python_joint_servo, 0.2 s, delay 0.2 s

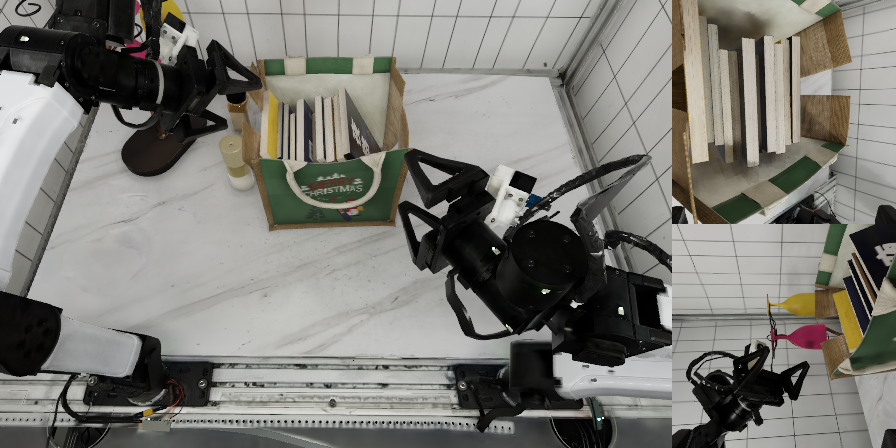R joints 77 39 44 -11 44 95, 169 -89 334, 84 54 -8, -7 -5 -100, 91. L joints -9 82 92 -60 40 -36, 322 141 313, 37 -71 -60, 2 -64 77, 92. Camera -118 0 752, 49 0 -87, 1 -100 0
right.servo_j([1.351, 0.688, 0.766, -0.201, 0.773, 1.651])
right.gripper.move(0.091)
left.servo_j([-0.164, 1.434, 1.598, -1.050, 0.697, -0.624])
left.gripper.move(0.092)

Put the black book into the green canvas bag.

finish()
